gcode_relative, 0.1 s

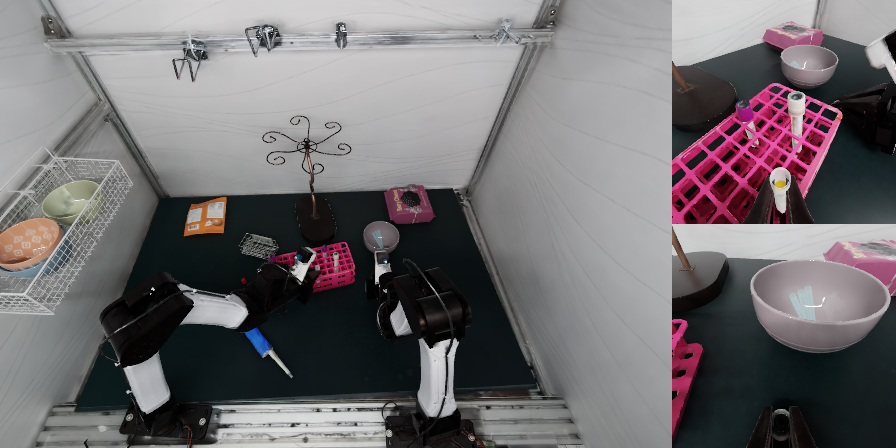R 423 -197 17, 91 17 -38, 18 -98 0, 14. L 367 -15 83, 72 -58 -39, -62 -78 1, 11. Camera -112 -110 876, 64 5 -77, 6 -100 -1

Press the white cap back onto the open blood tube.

T1 G91 G1 X-4.0 Y0.3 Z20.2 A-0.1 B0.4 C0.0 S0.0
T2 G91 G1 X0.0 Y0.0 Z0.0 A0.0 B0.0 C0.0 S0.0
